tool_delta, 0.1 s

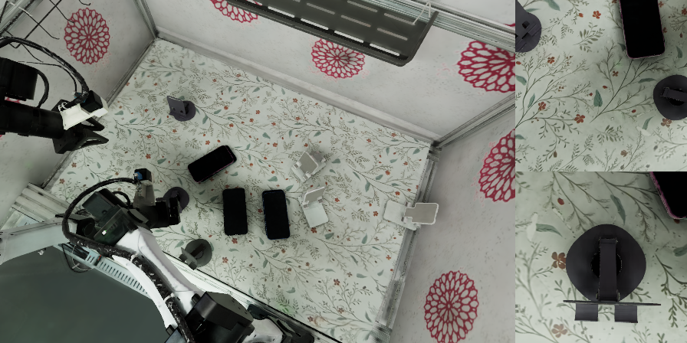R -271 726 128, -1 91 42, 99 -3 10, 93. L -382 580 280, 46 86 21, 39 2 -92, 31. Camera 853, 0 95 30, 100 0 0

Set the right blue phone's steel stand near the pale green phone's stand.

R506506432501503502501 L500500500500500500501
